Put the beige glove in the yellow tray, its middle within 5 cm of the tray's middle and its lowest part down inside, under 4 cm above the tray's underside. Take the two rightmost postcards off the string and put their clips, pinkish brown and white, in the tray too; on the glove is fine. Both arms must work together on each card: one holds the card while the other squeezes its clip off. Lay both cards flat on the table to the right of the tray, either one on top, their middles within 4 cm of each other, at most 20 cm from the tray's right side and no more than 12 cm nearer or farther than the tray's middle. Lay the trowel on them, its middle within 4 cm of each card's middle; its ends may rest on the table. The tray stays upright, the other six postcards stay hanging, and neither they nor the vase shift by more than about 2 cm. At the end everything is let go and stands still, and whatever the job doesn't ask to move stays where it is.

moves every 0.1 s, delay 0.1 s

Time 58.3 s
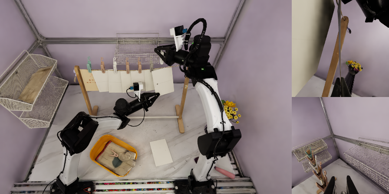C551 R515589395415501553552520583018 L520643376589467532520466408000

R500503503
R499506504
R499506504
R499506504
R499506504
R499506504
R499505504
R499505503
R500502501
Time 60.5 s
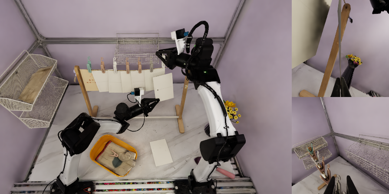C551 R517592387416507553554520582018 L521655368591475533521461411000

R511504435506500490500 L496507445489494499500
R510520446503499489500 L494510454482491501500
R510531457500499489500 L495517462476489502500
R509539465498499489500 L495528469470488505500
R508541467497498490500 L495536472466487507500
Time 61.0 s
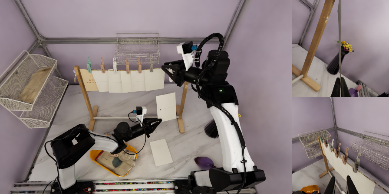C551 R521595366417513554556508583018 L522663344591488540527444422000

R507539466498497491500 L495540473465487508500
R507536465499497491500 L494542472464487509500
R506536465499497491500 L494544471463487509500
R506536465499496492500 L493546470463487510500
R506537466499496492500 L492548469463487510500
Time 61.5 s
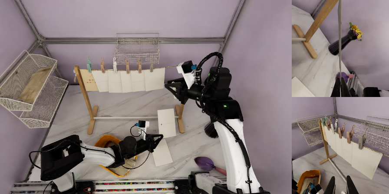C551 R525608354419524554556504583018 L524677329586517547541422453000

R507538467498496492500 L492550468463487511500
R504532470498496493500 L492549467464487511500
R503527474498496494500 L494545468465487509500
R500519482499496496500 L495542477473489506500
R499513488499497498500 L495545485480490504500
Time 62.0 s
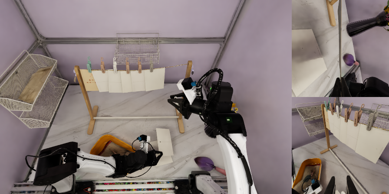C551 R528619346421532552555500583018 L523696313577548541555417494000

R498509492499497500500 L495546495487492503500
R498507493 L496543499493494502500
R498505493 L497524501497495499500
R498504493 L498509501499496497500
R498502494 L496506501499497499500
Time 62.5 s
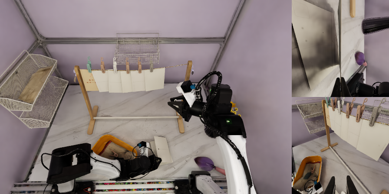C551 R528620345420532551554500584018 L523706312574553540557418503000

R498502496 L496506501
R499501498 L496506501
L496506501
L496506501
L497505501
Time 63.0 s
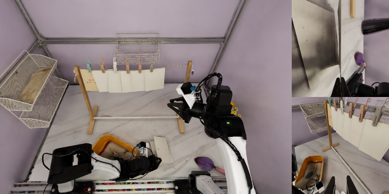C551 R527620343419532550553501585018 L523707312575553541556417504000

L497505501
L497504501
L497504500
L497504500
L497504500
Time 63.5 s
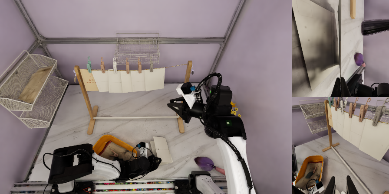C551 R527620343419532550553501585018 L522707312575552541556417504000

L497504500
L498504500
L498504500
L498504500
L498504500
L498504500
L498504500
L498504500
L498504500
L498503500
L498503500
L498503500
L498504499500500502524
L498504497500500502524
L500503495496499503515
L508494494493499501500
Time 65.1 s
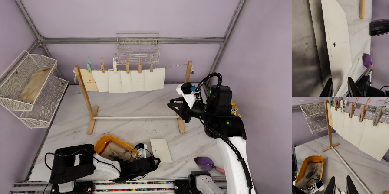C551 R527620343419532550553501585018 L518714312568560542564424506023

L512492493489497502500
L515491493486495503500
L515491492486496502500
L512493491486497501500
L511492491490499498500
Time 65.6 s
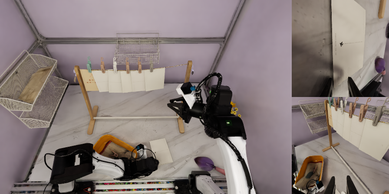C551 R527620344419532550553501585018 L517716311557573538572434519023

L511492492492500496500
L508479491496503494500
L504467489499505493500
L499446487504507491500
L497426486508509487500
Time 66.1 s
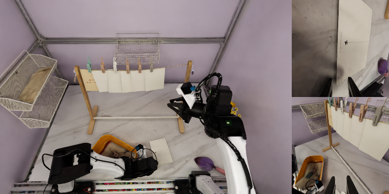C551 R527620344419532550553501585018 L514715309553576536575437521023

L498410497515511484500
L495408508520511484500
L489417523525511486500
L485425533528511488500
L483428544531511489500
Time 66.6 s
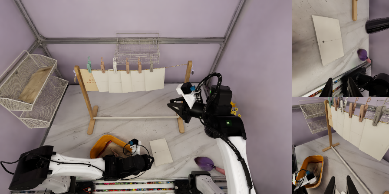C551 R527620344419532550553501585018 L507691312565563543571429497023

L486423545533512488500
R493509497499500497500 L488418542535515486500
R487518493498499495500 L489414539536517486500
R476534487496499492500 L484415535536516488500
R469545483494500490500 L480414531536516491500
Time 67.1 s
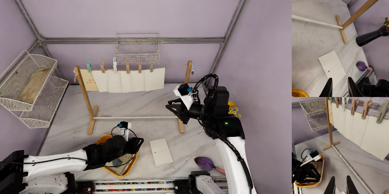C551 R521628340420539545549502587018 L493673334569545557569436466023

R465551482494502488500 L472417525535514495500
R466552486495504487500 L466420522534512498500
R468552491496506487500 L461425517532509503500
R468552493497508487500 L458426515531507506500
R467550494497508487500 L455425513531506508500
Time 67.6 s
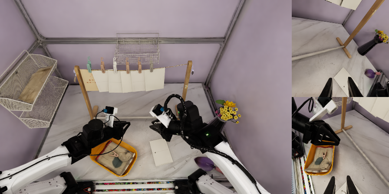C551 R505651328426559534543503590018 L474657346566535566574457449023

R464551495497508488500 L453427512531505509500
R461549496497508489500 L452431511531505510500
R458547496498508490500 L454433510531506511500
R452540496499507493500 L461435507529507510500
R446536496500507495500 L469436503528508509500
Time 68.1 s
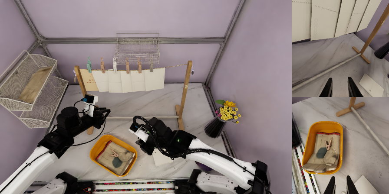C551 R488674321441576528543501590018 L450644356556531577583482447023

R441527498501507499500 L483442497525509507500
R436516500502506502500 L492447494523509504500
R434500505503506506500 L501453492520509501500
R434492506504505508500 L504455492518508499500
R438501505504505508500 L506455492517507498500
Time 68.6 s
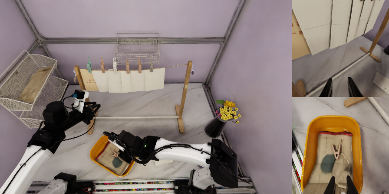C551 R467685319446580527545500589018 L445641357556530577582492443023

R441513502503504507500 L505456492516506497500
R454529502502503505500 L505455493516505497500
R464536503502503505500 L505455493516505497500
R475537505503503506500 L504459494515504497500
R481538504503502507500 L503468495512503497500
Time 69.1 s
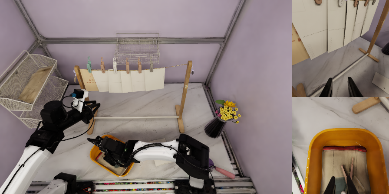C551 R452700319446579529547500588018 L446634356560523577579496439023

R487535502502501505500 L501481499508502498500
R489530501502501505500 L500491501504501499500
R489514501502501505500 L500497502
R491504501502501505500
R493499500502501504500
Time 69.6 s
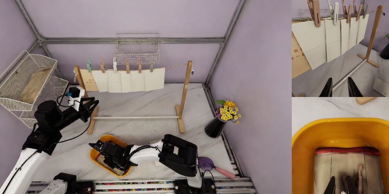C551 R450709320444578530548500588018 L446629355561517577578499438023

R495500499502501503500 L500502501
R496501499 L500502501
R497502499 L500502501
R499503498
R500504499
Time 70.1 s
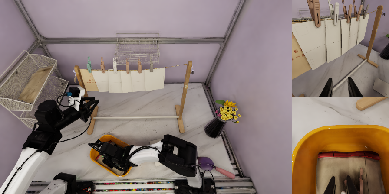C551 R448709320443576531548500588018 L446630356561517577578499438023

R501503500
hold
hold
hold
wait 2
R500499500500500500521
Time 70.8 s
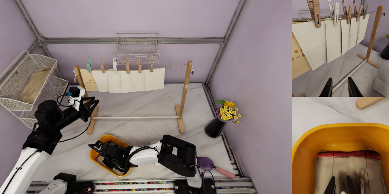C551 R448709320443576532548500588021 L446630356561517577578499438023

R500498500500500500521
R501496499500500500512
R501493499
R504480498500500500506
R507467496500500500506
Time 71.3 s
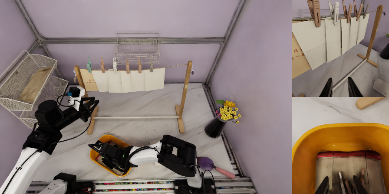C551 R449709320443576532548499588040 L446630356561518577578498438023

R515448494
R519430493500500502500
R534434496498501500505
R549448498497501496505
R566472501494502492500
